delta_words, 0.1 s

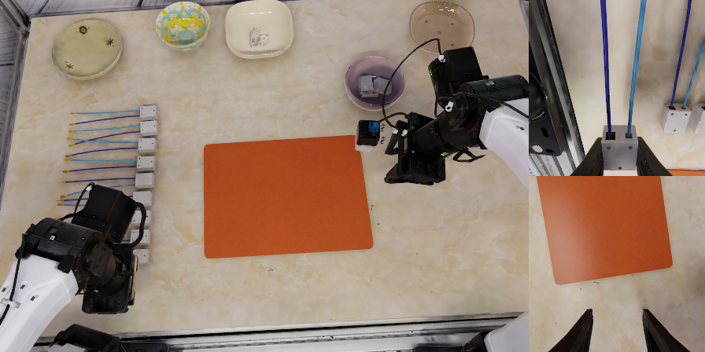R 190 742 313, -41 91 4, 10 1 99, 49. L -262 790 116, -2 100 -5, -2 5 100, 24. Camera 853, -3 93 37, 100 4 0

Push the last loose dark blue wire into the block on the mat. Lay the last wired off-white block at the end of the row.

R open 1 L right 7 down 25 away 14 tipaway 3 tipright 1 close 24
